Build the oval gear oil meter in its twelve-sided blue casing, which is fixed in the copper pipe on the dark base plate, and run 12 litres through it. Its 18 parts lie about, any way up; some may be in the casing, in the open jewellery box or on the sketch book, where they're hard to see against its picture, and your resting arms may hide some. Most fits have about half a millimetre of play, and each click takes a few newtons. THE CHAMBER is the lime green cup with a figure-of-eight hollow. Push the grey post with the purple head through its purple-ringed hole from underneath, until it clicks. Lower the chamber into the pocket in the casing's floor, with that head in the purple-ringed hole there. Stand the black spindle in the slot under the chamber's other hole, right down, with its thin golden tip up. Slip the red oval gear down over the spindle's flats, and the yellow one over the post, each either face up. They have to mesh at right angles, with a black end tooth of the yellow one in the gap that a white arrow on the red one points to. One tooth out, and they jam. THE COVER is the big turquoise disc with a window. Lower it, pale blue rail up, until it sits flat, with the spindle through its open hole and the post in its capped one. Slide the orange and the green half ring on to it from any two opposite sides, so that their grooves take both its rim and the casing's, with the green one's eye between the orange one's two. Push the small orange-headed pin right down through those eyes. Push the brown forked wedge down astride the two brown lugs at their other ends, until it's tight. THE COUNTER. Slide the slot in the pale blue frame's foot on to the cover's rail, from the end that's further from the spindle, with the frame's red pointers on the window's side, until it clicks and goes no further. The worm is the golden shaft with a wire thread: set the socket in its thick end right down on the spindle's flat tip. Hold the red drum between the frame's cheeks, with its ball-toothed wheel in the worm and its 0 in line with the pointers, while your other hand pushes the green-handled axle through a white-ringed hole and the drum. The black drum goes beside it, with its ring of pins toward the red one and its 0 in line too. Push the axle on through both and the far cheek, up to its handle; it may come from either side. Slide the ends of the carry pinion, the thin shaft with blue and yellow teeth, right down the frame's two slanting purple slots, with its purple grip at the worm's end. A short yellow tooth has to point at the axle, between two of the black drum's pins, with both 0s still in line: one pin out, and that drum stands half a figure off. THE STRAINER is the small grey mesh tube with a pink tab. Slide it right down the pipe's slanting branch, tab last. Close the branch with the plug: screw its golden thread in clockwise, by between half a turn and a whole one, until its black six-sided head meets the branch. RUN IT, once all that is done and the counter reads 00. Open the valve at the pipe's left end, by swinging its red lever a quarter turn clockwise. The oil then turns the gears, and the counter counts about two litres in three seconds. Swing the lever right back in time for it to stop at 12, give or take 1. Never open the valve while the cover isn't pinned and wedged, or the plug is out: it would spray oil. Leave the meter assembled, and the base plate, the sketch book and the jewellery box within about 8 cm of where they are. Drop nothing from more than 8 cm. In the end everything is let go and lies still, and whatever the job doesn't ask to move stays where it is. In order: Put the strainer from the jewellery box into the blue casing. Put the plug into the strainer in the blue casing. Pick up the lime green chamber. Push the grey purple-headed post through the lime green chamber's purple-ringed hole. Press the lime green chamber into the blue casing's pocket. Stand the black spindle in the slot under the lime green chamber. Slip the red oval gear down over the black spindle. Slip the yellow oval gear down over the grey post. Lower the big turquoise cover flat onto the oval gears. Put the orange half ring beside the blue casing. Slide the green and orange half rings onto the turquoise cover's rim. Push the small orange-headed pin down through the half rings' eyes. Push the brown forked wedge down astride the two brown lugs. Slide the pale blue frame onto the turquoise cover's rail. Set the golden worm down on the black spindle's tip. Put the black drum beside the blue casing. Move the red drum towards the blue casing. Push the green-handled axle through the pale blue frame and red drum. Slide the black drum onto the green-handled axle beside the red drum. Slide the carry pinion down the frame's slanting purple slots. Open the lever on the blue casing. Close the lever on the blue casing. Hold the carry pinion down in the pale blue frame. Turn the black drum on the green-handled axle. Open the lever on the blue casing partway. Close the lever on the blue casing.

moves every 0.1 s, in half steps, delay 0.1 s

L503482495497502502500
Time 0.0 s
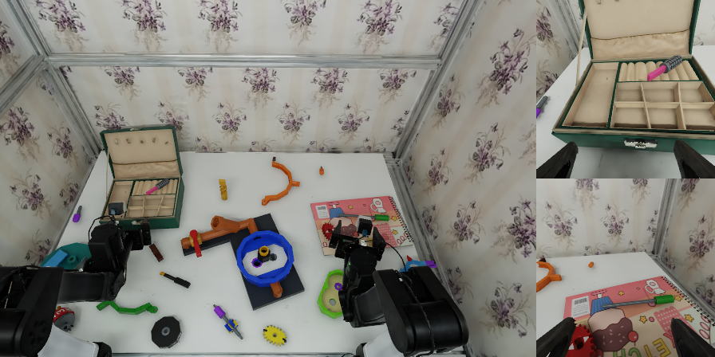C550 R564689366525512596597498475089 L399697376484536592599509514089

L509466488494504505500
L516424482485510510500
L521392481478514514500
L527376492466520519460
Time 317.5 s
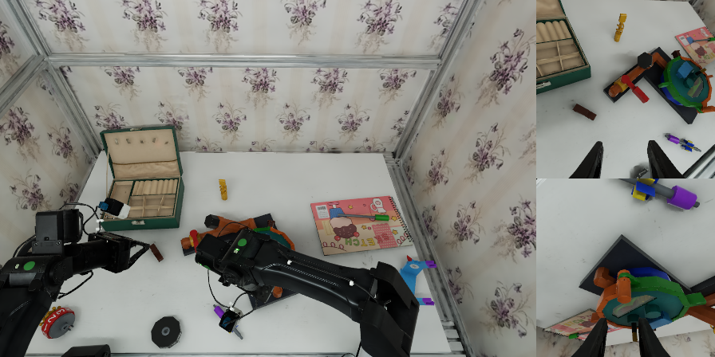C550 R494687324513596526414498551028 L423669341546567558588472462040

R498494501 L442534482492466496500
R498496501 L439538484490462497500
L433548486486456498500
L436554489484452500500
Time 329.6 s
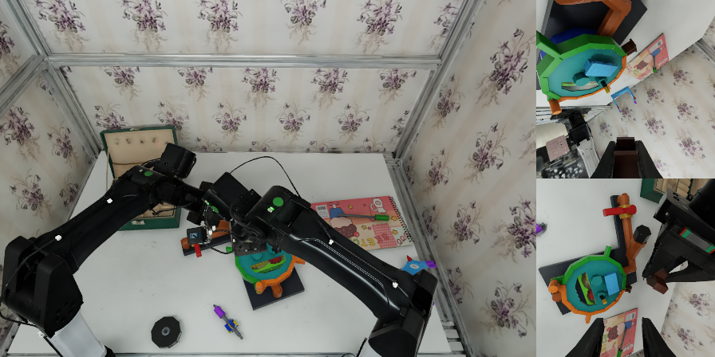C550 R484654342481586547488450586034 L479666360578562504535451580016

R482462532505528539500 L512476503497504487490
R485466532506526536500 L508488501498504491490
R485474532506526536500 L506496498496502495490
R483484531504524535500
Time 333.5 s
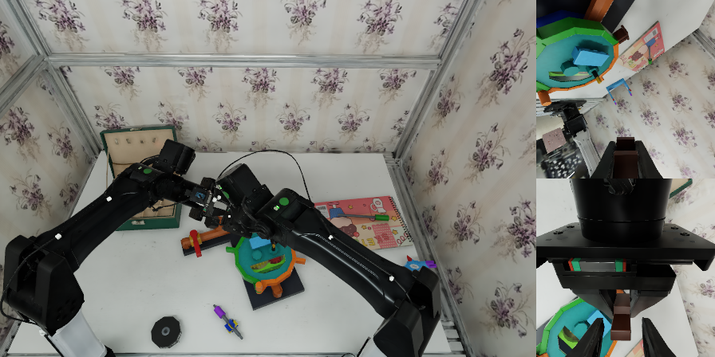C550 R478655357465573559533451581034 L481662360582557502533450580016

hold
hold
hold
R500498500500500500480
R500498500500500500480
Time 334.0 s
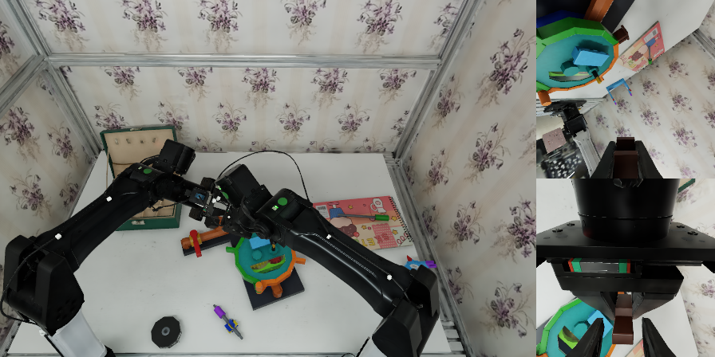C550 R478656357465573558532451581030 L481662360582557502533450580016

R500498500500500500489
hold
hold
hold
R500498500500500500484
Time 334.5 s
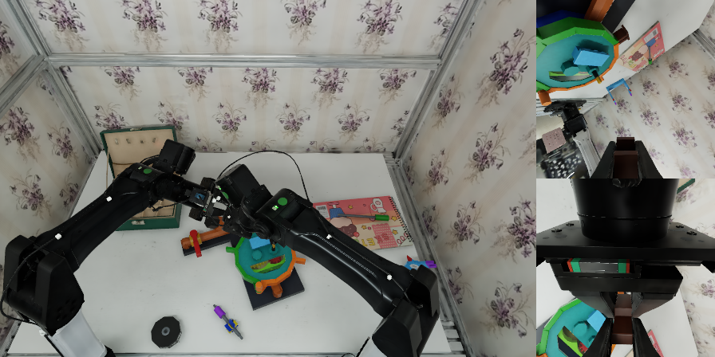C550 R478656357465573559532451581016 L481662360582557502533450580016

R500498500500500500484
R500498500500500500485
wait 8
L500500500500502500516
L500500500500500500516
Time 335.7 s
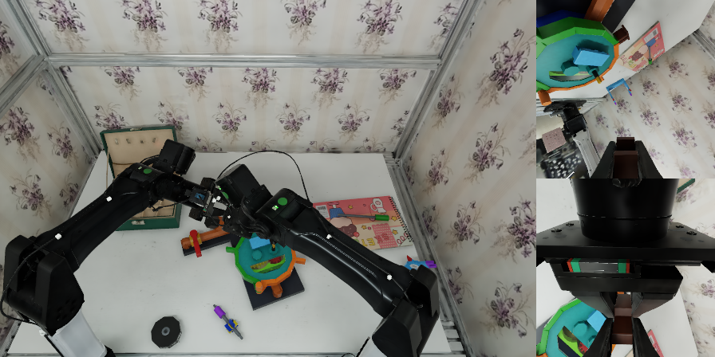C550 R478656357465573559532451581016 L481662360582557502533450580017

L500500500500500500514
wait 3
L484490500
L472480499
L459472499
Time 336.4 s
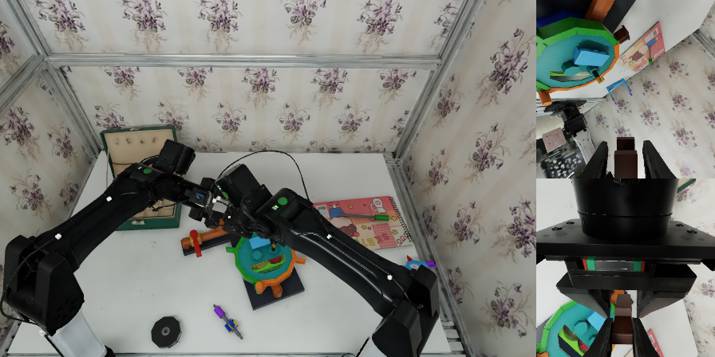C550 R479656357466574558532451581016 L480663360582558502533450580031

L452458497
L459454506508508497500
L468452515512514493500
L470454526517520492500
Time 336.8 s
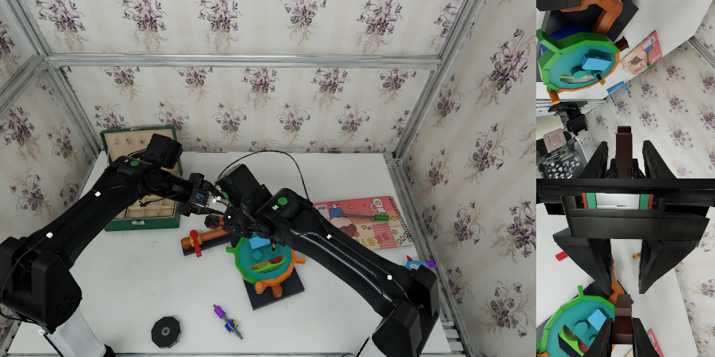C550 R479656357466574558532451581016 L473659363581558504533449580031

L466464532517524492500
R518518514490498497490 L455468527516524495500
R537538527481496495490 L448464518519526495500
R546550533474494493490 L451462505519524495500
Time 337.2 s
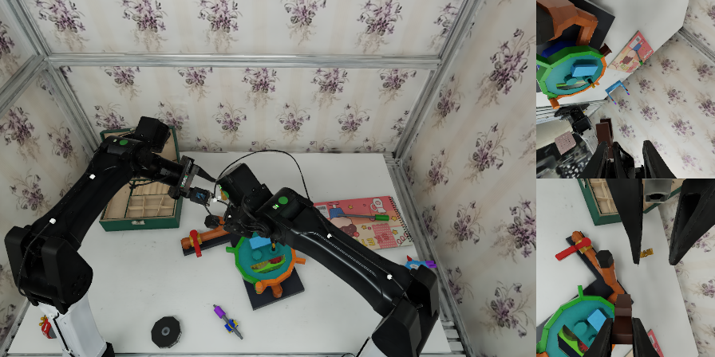C550 R480656358466574557532452582016 L467653372582556504538440571031

R553560529467492490490 L443464486518520501500
R552560521463486491490 L434470468517514505500
R548556516463484491490 L431474460513510507500
R552560515460484491490 L433482456511500514500
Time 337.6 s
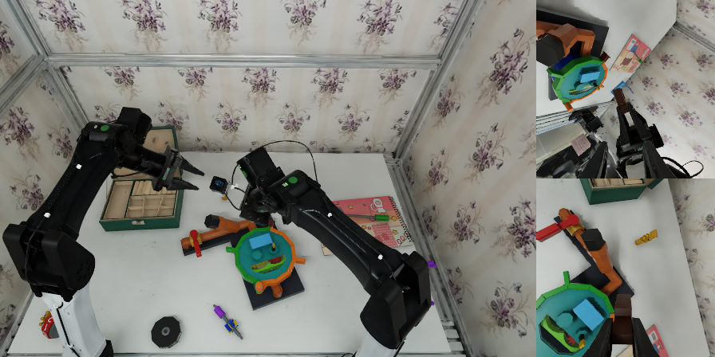C550 R489664367469582547531462587016 L457650373582557504543434561031

R551564511457484491490 L435482449510492520500
R547562504458484492490 L444482445510488523500
R542566495458484492490 L449492454506484523500
R532562485461484492490 L457504471502482522500
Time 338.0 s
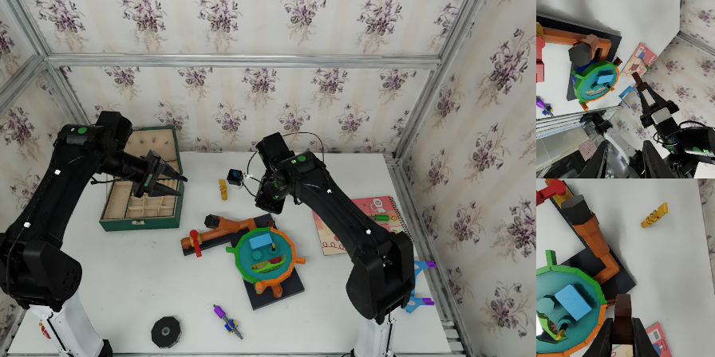C550 R497672375471590533527475593016 L448649368577563509547435560031

R525556480465486494490 L462516481498482520500
R520548480468488495490 L467516487496482518500
R517536476472492497490 L474506493500484513500
R511530476476492499490 L477498493501486512500
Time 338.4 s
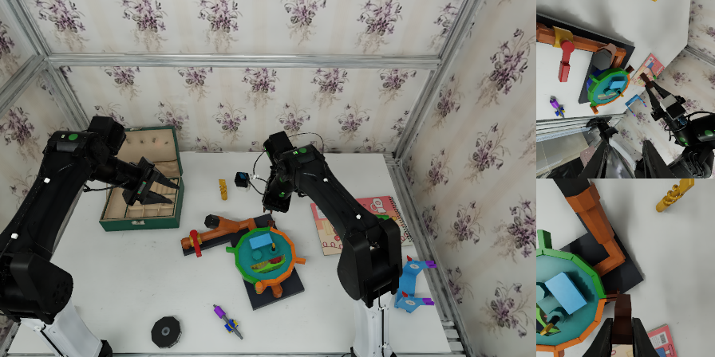C550 R501679377473594520522486597016 L444652365570571512548441565031

R509530473478494497490 L478496494502488509500
R506530472478494497490 L481496495502488509500
R506530475479496499490 L482498494499488508500
R507530477479496499490 L484498492499488508500
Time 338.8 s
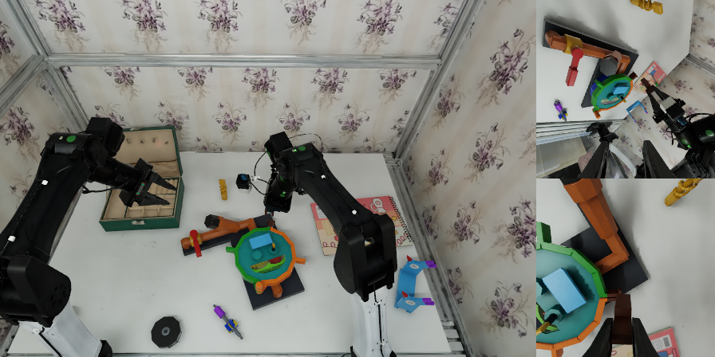C550 R502683377473595515519490598016 L442653365566574514548444567031

R509528475479498499490 L484496492501488507500
R507526477479498499490 L485496491501490507500
R506520475482498499490 L488492491502492506500
R503514475484498500490 L489488493504494505500
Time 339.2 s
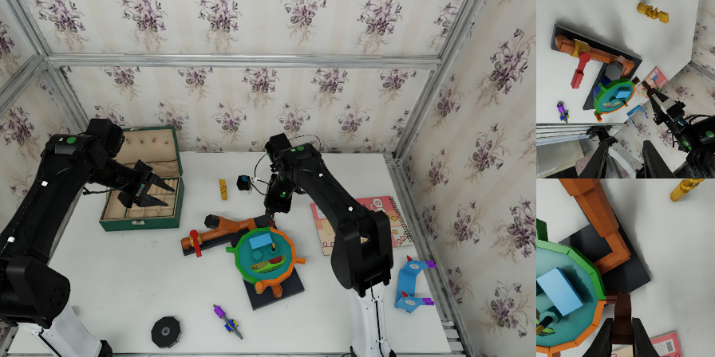C550 R502685377474596511519493598016 L440655365563576515547447570031

R505510473484498500490 L491488492504496502500
R505510473484498500490 L493486491
R505510473487498500490 L493486491
R505512473487498500490 L494488492
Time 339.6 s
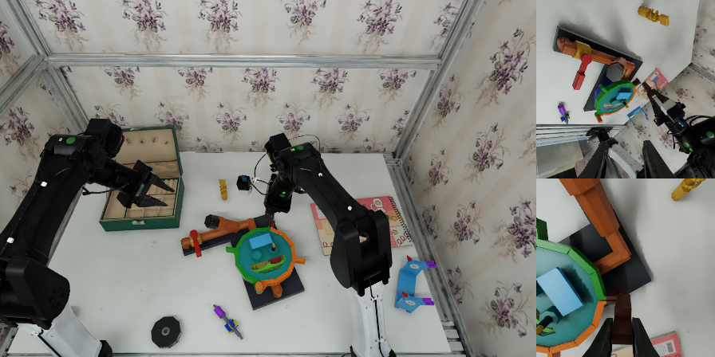C550 R502685377474596510518494598016 L440654365563576516547447570031

R506512478487498500490 L496494495
R505512481489500499490
R505510486492500499490 L498504501
R502508493
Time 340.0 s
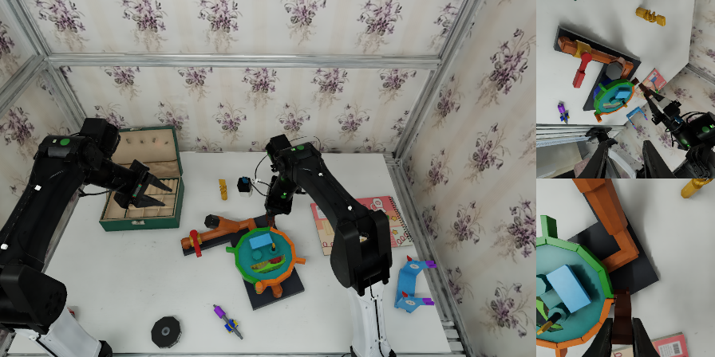C550 R502686375474596506518499598016 L439653364562576518547446570031

R500506497
R500504500
hold
hold
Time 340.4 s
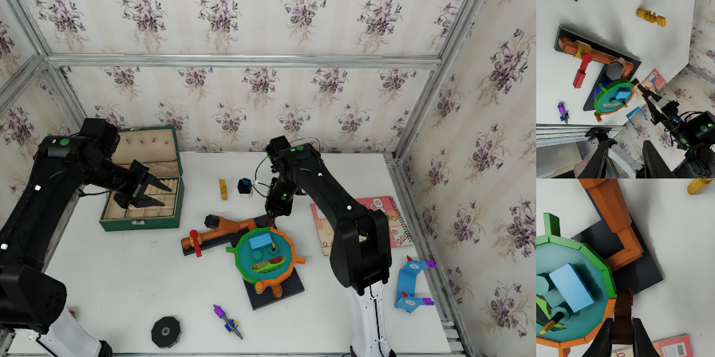C550 R503687374474596504518500598016 L439653364562576518547446570031

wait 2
R501506502
R501512502502500503490
R502514503
R499508506507500505490
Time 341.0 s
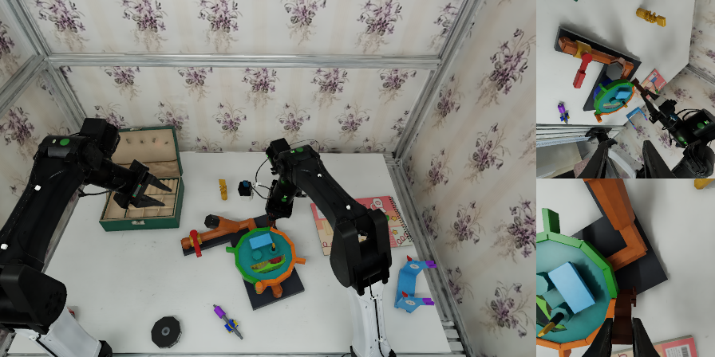C550 R503690373474597502518503598016 L439653364562576518547446570031

R496496511509498505490
R496496511508498504490
R496496511507498502490
R495496509507498502490
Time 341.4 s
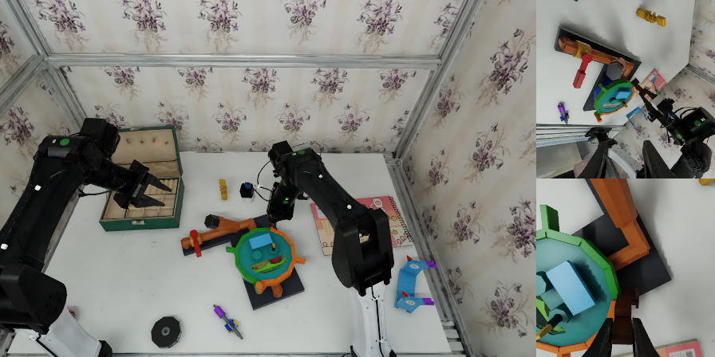C550 R504690373473596502518503598016 L439653364562576518547446570031

R496496508507498502490
R498496507507500502490
R498496507506500501490
R498496507
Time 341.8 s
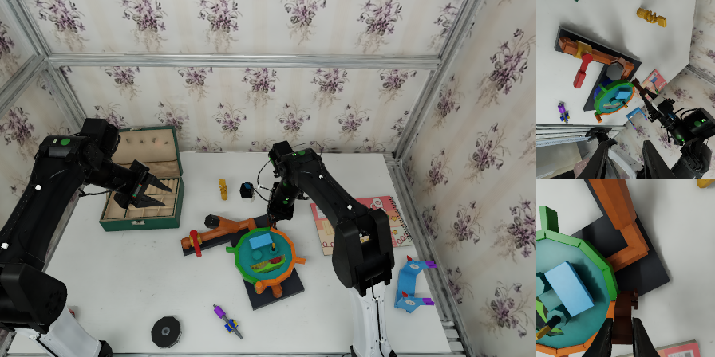C550 R503691373472596502518503598016 L439653364562576518547446570031

R498496507
R498496507
R499496506
R502496503
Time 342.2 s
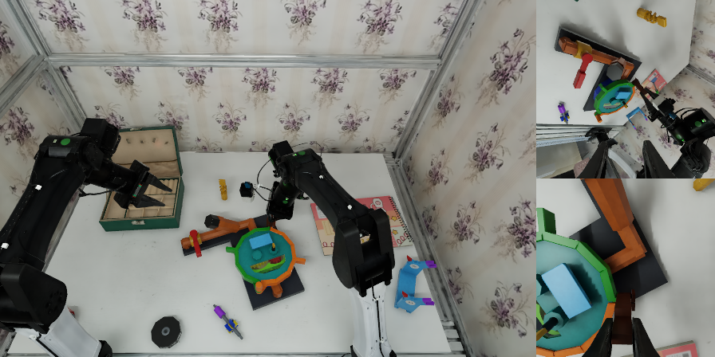C550 R503691374471596504518501598016 L439653364562576518547446570031

R503496498
R505496496
R505496496
R504496499
R502496499
R502496499
R501496502
